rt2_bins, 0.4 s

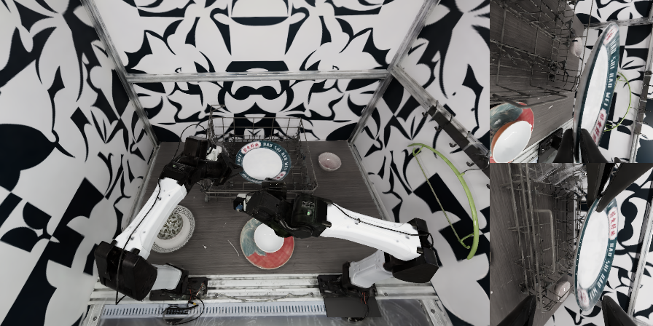R 229 -12 311, 84 10 -53, 53 0 85, 60. L 320 83 299, 35 -79 -51, 18 -48 86, 5. Camera -120 67 885, 63 -1 -78, -2 -100 0

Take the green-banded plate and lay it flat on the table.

0 143 124 109 120 131 121 84 128 128 127 129 128 127 255
